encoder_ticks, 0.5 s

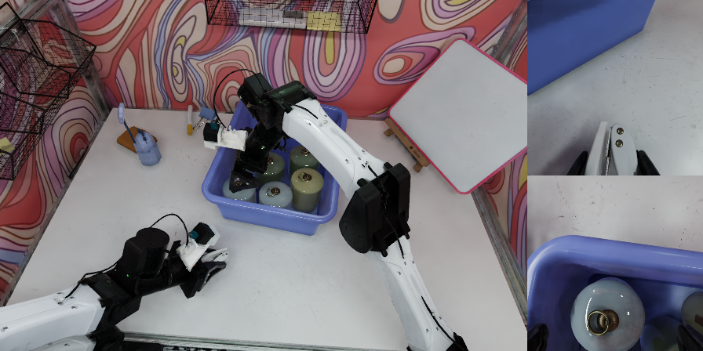R joints 39 142 147 -77 -23 -45, 379 86 145, 1 48 -88, 100 -4 -1, 94. L joints -33 53 4 16 16 10, 199 119 53, 53 -67 -52, -77 -63 2, 31. Camera -123 -3 736, 64 4 -77, 6 -100 0
2493,3660,3721,1174,1789,1532,94,1678,2653,2098,2233,2227,2157,31

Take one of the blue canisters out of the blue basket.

2493,3660,3721,1175,1789,1532,94,1429,2764,2156,2375,2091,2075,0
